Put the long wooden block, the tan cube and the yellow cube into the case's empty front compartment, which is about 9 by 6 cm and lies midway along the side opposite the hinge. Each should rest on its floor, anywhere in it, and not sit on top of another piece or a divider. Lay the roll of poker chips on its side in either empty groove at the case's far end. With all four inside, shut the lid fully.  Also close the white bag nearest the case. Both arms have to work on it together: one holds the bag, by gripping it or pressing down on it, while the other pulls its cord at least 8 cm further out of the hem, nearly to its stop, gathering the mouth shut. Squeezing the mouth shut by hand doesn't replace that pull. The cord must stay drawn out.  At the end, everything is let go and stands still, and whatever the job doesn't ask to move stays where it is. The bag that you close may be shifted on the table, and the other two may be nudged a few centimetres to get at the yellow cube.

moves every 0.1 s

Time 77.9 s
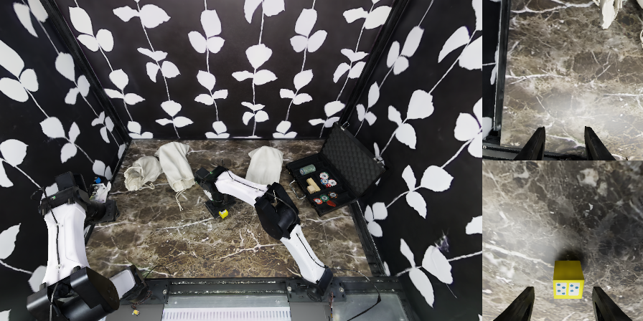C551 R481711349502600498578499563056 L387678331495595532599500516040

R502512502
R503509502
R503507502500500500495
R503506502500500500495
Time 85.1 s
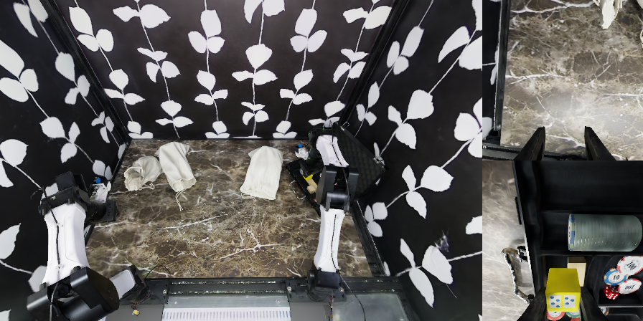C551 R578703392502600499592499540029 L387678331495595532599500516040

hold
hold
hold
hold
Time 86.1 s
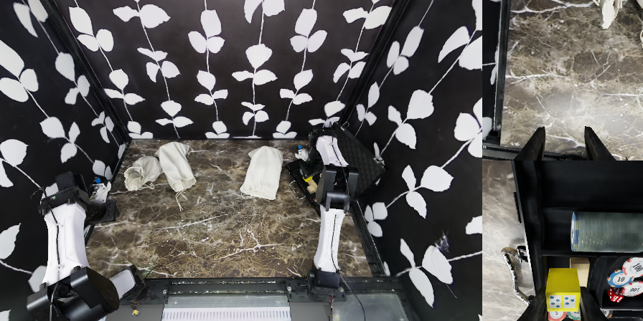C551 R578704391501600497592500540029 L387678331495595532599500516040

R502514497
R501505502503499500500
R500499504504499499500
R500497503503500500500
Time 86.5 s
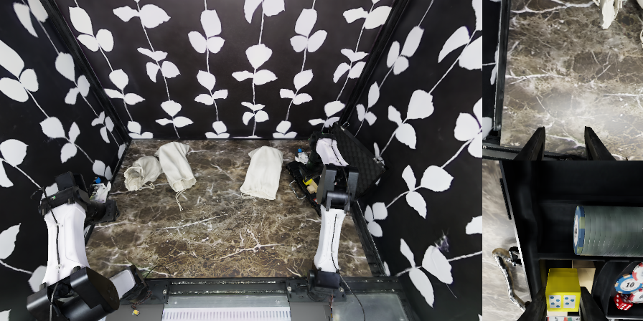C551 R578708390500600495592502540029 L387678331495595532599500516040

R500497502503500500500
R497497500
R493497499
R490497497
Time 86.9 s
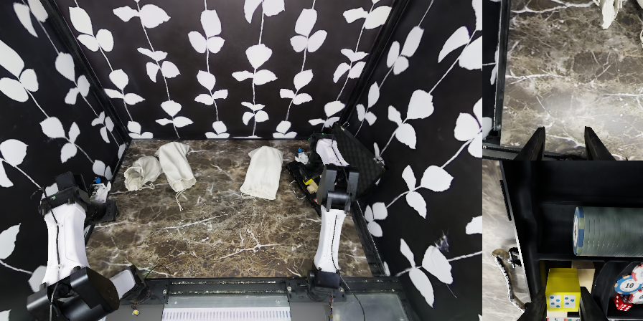C551 R578708390500600496592501540029 L387678331495595532599500516040

R489497497
R490497497
R490497497
R492500498
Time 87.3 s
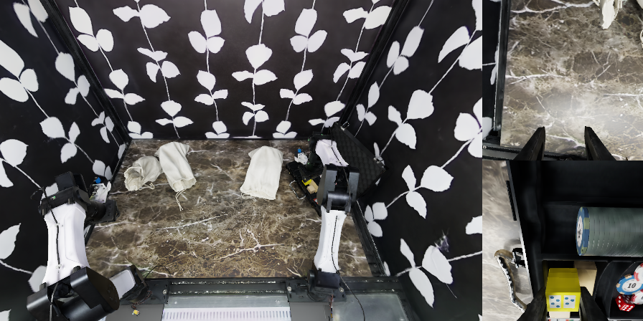C551 R578708389501600497592500540029 L387678331495595532599500516040

R494503498
R494506499
R494506498
R494506498
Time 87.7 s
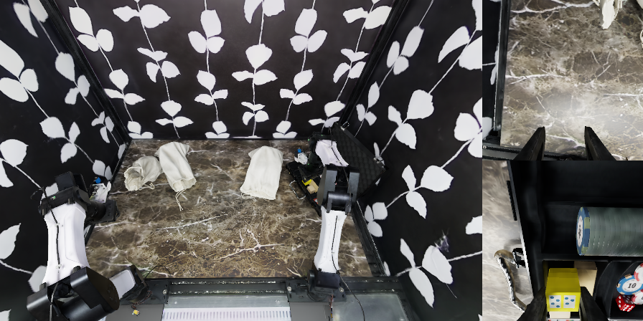C551 R577708389501600498592500540029 L387678331495595532599500516040

R494506497
R497506499
R499506500
R499506500
R499506500
R498506500
R498506500
R498506500
R499506500
R499506500
R499506500
R499505500
R499505500
R499505500
R499505500
R499505500
R499505500
R499505500
R498501499
R498497499
R494497497
R490496496
R490497495
R490497495
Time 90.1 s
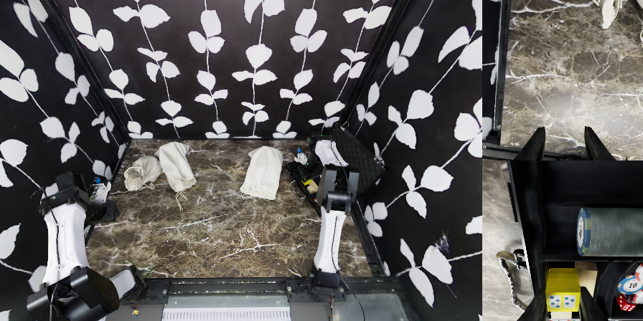C551 R577708389501600498592500539029 L387678331495595532599500516040

R491497495
R494500496
R495502496
R495505496
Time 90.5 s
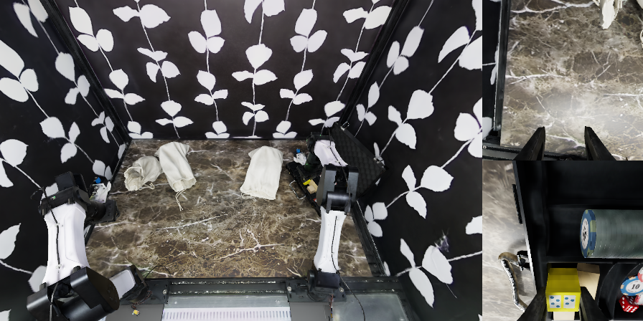C551 R576709389501600498592500539029 L387678331495595532599500516040

R495504496
R495504496
R495504496
R497504497
R499504498
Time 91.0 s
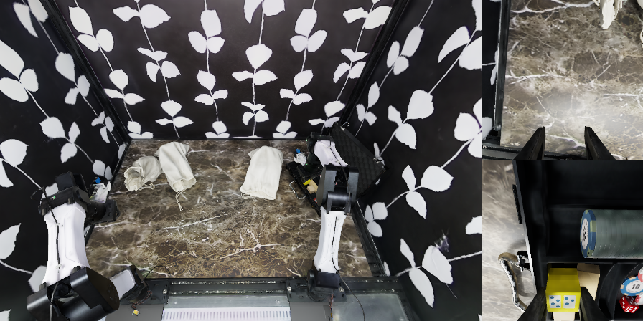C551 R576709389501600499592500539029 L387678331495595532599500516040

R499504498
R499504498
R499503497
R500496496
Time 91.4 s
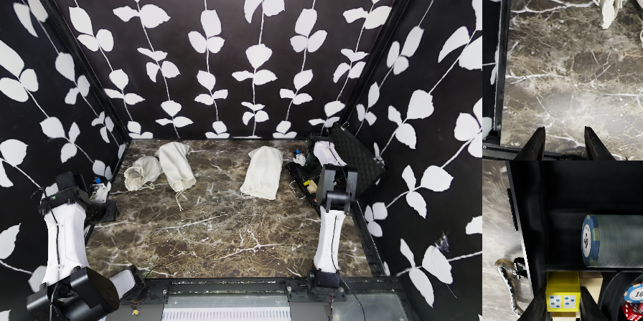C551 R576711390500600499592500539029 L387678331495595532599500516040

R500496496
R500496496
R500496496
R500496496
R500497496
R500497497
R500497497
R500497497
R500497497
R500497497499500499514
R500497497499500499511
R500497497499500499507
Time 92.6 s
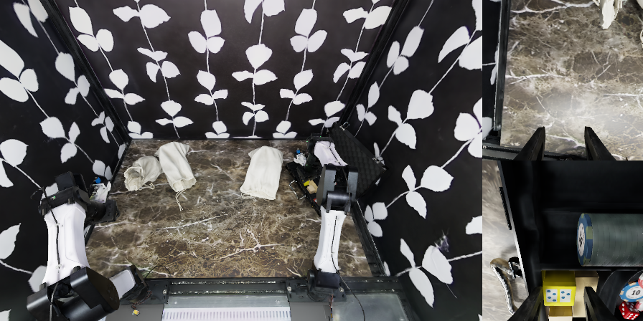C551 R577711390501600499592499539040 L387678331495595532599500516040

R497497496
R497497497
R497497496
R499473496500499499500
R501449496501498498500
R514433496507497492513
